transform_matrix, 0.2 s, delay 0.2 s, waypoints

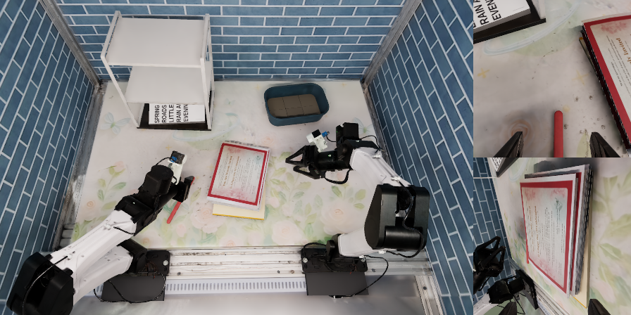R 280 -191 134, 18 80 -57, -13 -56 -82, 56. L 257 169 104, 70 -32 -64, -41 -91 0, 56. Camera -123 17 963, 46 -3 -89, -2 -100 2
right matrix: 0.976 -0.129 0.176 0.280 -0.218 -0.557 0.802 -0.191 -0.006 -0.821 -0.571 0.134; gripper: 0.056
left matrix: 0.579 -0.414 0.703 0.257 -0.264 -0.910 -0.319 0.169 0.771 -0.001 -0.636 0.104; gripper: 0.056

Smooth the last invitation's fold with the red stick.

right matrix: 0.975 -0.134 0.179 0.281 -0.223 -0.558 0.800 -0.191 -0.008 -0.819 -0.573 0.134
left matrix: 0.573 -0.422 0.702 0.257 -0.263 -0.907 -0.330 0.167 0.776 0.004 -0.630 0.113
